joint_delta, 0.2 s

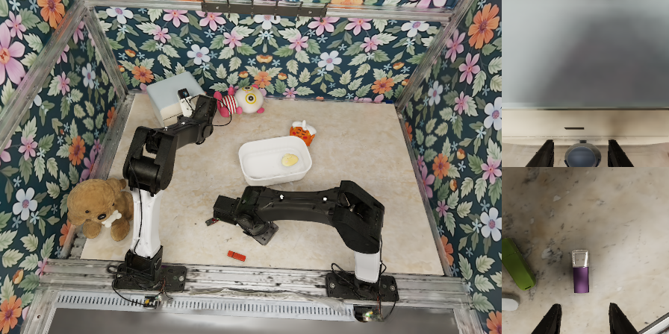R joints 72 109 79 -64 14 111, 142 -9 54, 19 -17 -97, -62 -78 2, 39. L joints -14 123 84 -6 -38 -32, 548 270 89, 69 46 -55, 54 -84 -2, 45. Camera -197 30 944, 54 0 -84, 4 -100 2

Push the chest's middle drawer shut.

R500500500501500500499 L477473453521480482501
